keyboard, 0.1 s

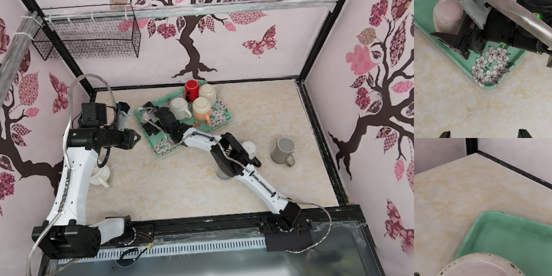R -287 875 607, -74 34 59, 62 0 78, 92. L -288 712 412, 24 83 51, 95 -10 -29, 45. Camera 956, -2 87 49, 100 2 0

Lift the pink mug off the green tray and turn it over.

-
